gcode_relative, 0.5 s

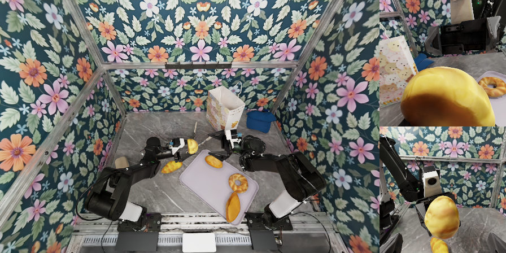R 280 -34 270, 5 99 16, 100 -6 4, 94. L 286 60 225, 21 -98 -3, -96 -20 -21, 59. Camera -115 62 881, 63 0 -77, -1 -100 -1

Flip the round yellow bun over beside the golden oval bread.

T1 G91 G1 X5.4 Y14.5 Z-14.6 A-2.7 B-1.9 C3.9 S94.2
T2 G91 G1 X0.0 Y0.0 Z0.0 A0.0 B0.0 C0.0 S55.6
